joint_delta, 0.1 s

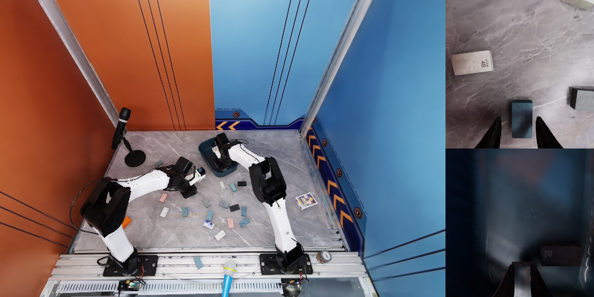R joints 28 131 105 -44 -2 -4, 458 -58 34, 28 18 -94, 53 -85 0, 18. L joints -31 102 61 -29 7 21, 317 92 31, 23 -27 -93, -79 -61 -2, 38. Camera -126 -61 874, 64 0 -76, -1 -100 -1

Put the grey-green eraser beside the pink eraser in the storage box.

R501510489533502502514 L500527480527502500501
